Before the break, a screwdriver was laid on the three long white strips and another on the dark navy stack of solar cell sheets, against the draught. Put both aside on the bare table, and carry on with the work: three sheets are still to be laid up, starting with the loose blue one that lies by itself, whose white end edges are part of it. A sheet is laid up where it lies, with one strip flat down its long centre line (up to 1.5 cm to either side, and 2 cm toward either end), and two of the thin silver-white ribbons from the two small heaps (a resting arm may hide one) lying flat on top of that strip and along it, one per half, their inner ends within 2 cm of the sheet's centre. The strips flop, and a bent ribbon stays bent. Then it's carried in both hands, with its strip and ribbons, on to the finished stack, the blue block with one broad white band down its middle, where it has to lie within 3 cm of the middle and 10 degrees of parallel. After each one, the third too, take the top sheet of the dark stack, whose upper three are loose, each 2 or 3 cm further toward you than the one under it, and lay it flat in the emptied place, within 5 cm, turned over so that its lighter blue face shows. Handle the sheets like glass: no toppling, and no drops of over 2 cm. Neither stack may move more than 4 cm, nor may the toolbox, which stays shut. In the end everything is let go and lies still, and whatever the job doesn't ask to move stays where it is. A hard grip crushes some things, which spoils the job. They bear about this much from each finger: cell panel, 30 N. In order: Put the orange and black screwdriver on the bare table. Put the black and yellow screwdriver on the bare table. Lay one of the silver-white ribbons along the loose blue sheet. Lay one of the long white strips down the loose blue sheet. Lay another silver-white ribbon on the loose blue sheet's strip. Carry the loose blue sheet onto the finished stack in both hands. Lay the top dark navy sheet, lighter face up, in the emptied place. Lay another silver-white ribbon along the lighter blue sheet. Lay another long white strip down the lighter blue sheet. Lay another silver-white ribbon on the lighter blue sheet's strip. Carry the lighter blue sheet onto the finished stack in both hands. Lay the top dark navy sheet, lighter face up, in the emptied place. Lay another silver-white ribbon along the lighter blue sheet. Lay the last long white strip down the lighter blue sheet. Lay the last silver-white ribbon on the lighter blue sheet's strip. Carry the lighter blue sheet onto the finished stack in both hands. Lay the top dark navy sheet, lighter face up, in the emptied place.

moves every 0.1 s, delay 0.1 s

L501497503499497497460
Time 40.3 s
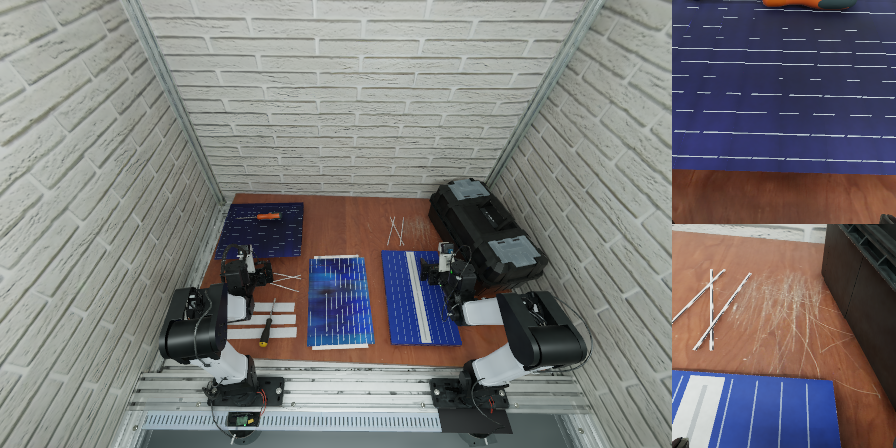C550 R593699375499541591600492505095 L434708378496548587600495508094

L501493507498495494460
L501485515496488488470
L502473524496483483491
L503468530495477479495
L502472529492473475500
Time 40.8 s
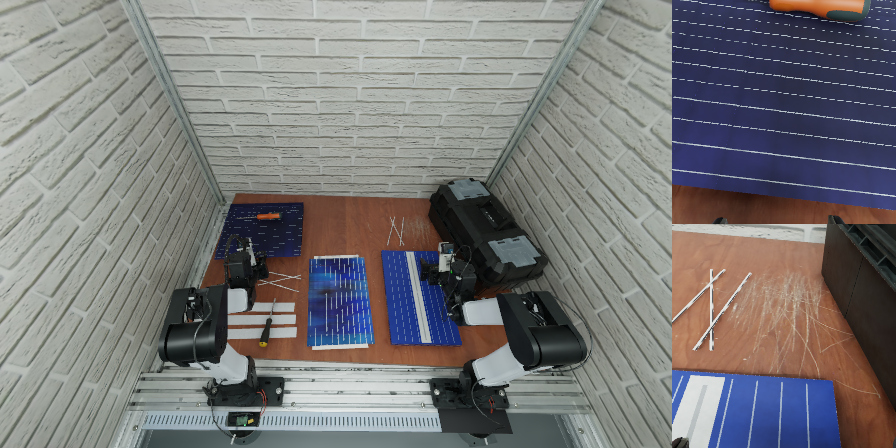C550 R593699375499541591600492505095 L436702386493552585597483519047

L501482528488470472500
L501490527485468470500
L502502529482467468500
L505509529481466466500
L506512531481465466500
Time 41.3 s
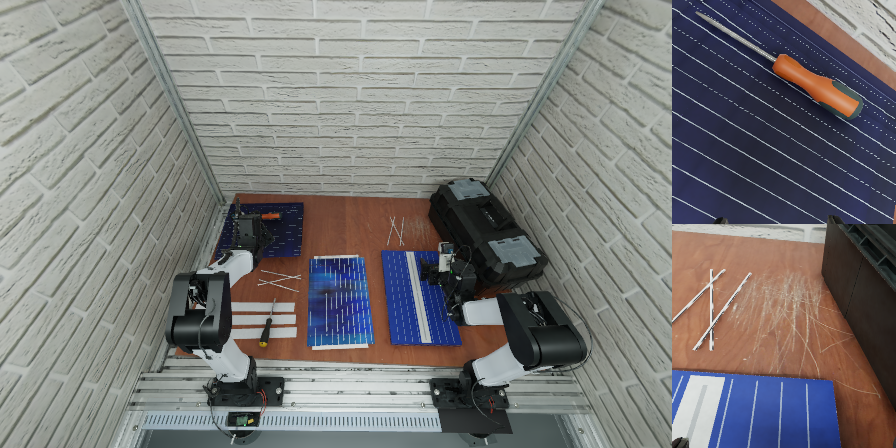C550 R593699375499541591600492505095 L438692404486565575573456552047

L507512531481464466500
L508511530482465466500
L509511528482465466500
L511514525482468467500
L512517524482470468500
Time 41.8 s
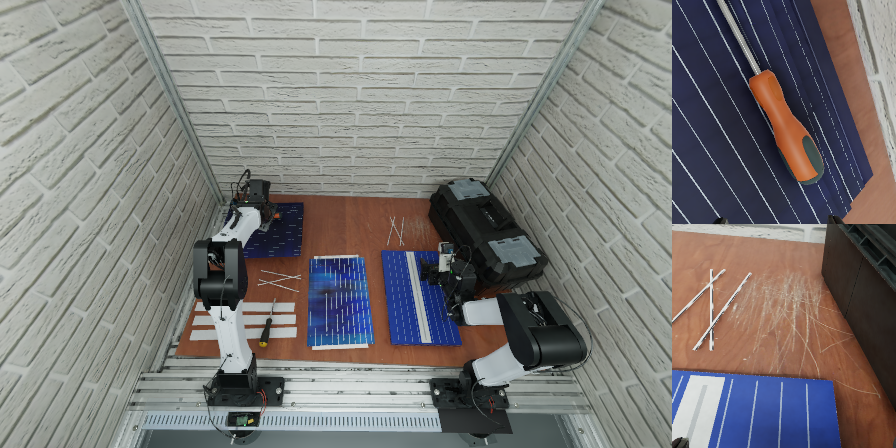C550 R593699375499541591600492505095 L440692425489580559525444579047

L510523514483476474500
L509528505484481480500
L505528493486488487500
L502523491489492492500
L500515490492495496500
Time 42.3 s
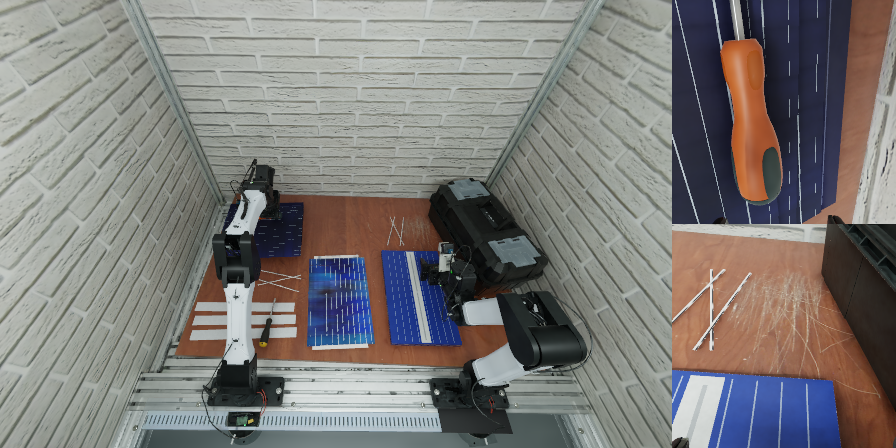C550 R593699375499541591600492505095 L444699432497588548496452588047

L499507494496497497500
L498504496497498498500
L498504496497498499500
L498504496497498499500
L497504496497498499500
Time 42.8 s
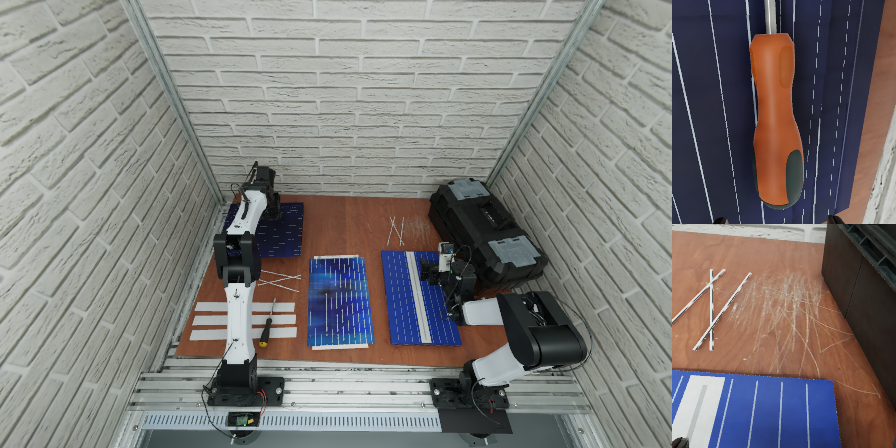C550 R593699375499541591600492505095 L444700431497589546494454589047

L498504497
L498504498
L499504499
hold
hold
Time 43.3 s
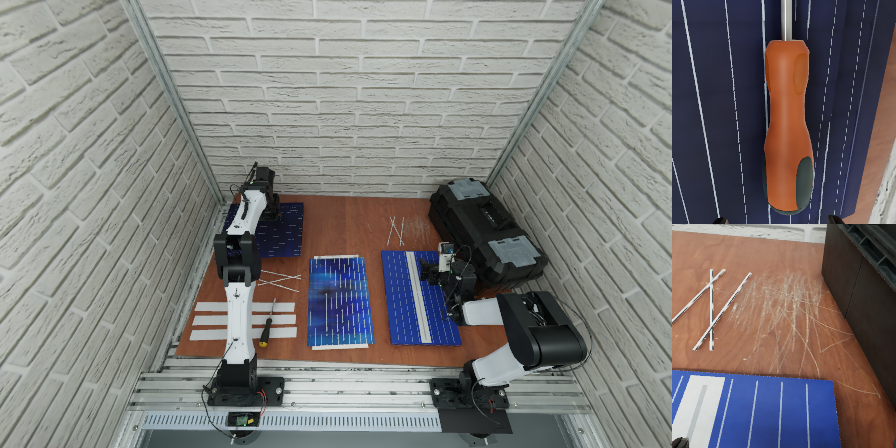C550 R593699375499541591600492505095 L443701430497590543492456590047

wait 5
L500501502
L500502503
L500507506
L500511508
L499516509
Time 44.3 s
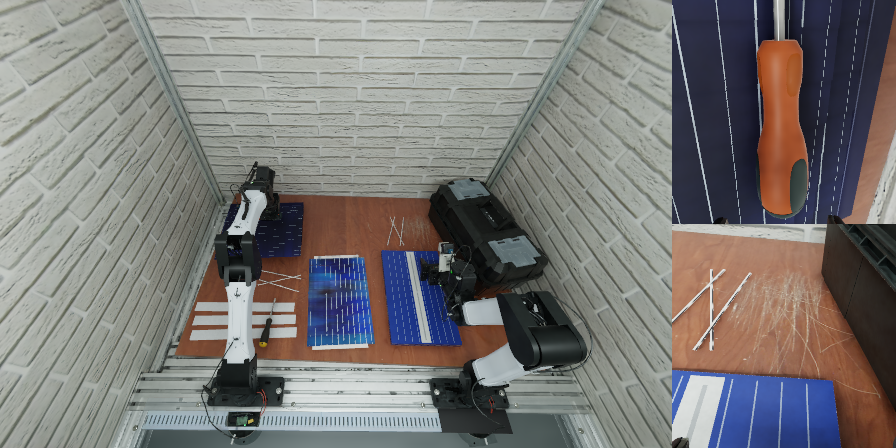C550 R593699375499541591600492505095 L443702432497589545492455589047

L499518509
L499518508
L499516507
L499512504
L499509503
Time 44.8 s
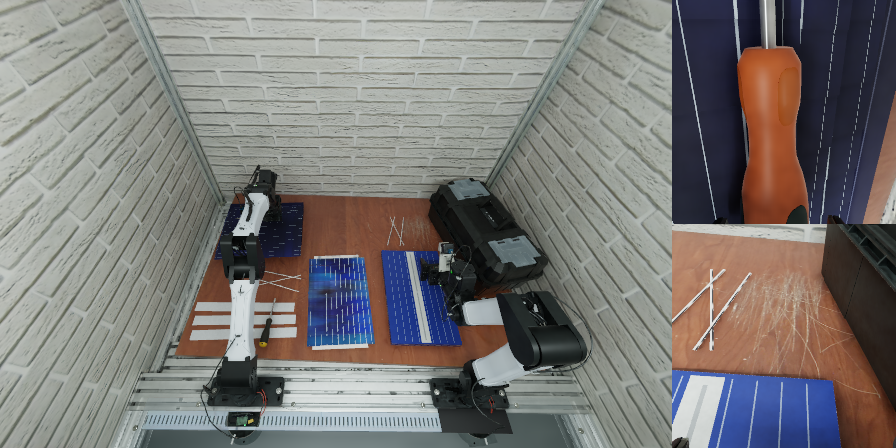C550 R593699375499541591600492505095 L443709436497590544492456590047

L499505502
L499503502
L499503501
L499502501
L499502501
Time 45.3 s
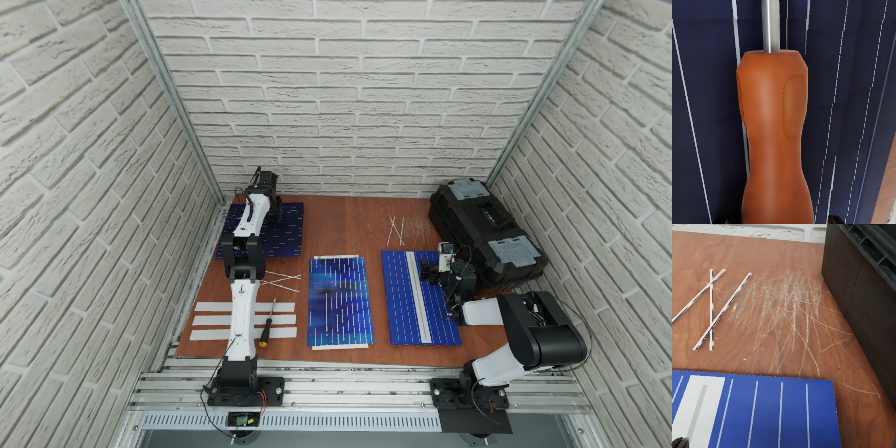C550 R593699375499541591600492505095 L443710436497590544492456589047

L499502500
L499502500
L499502500
L499502500
L499502500
hold
L500502500
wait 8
L500501500500500500475
L500502500500500500475
L500500500500500500486
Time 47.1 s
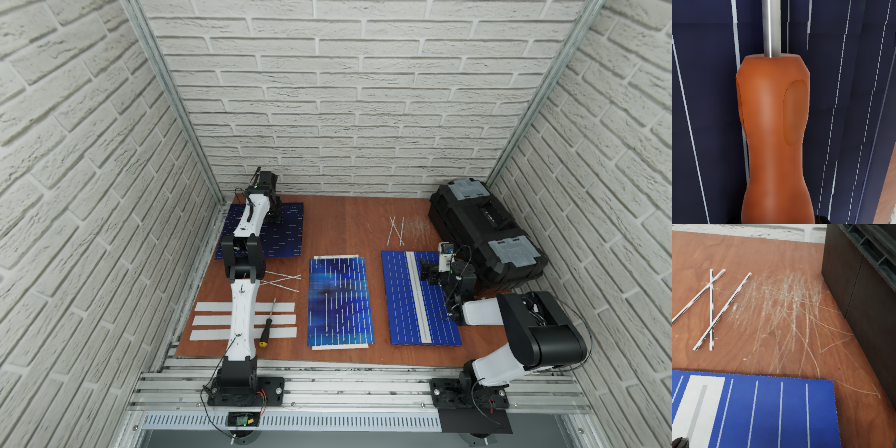C550 R593699375499541591600492505095 L443711436498590544492456590028

L500498500501500500494
L500498500501500500494
L500499499500500500494
L500499497499500500504
L500499496
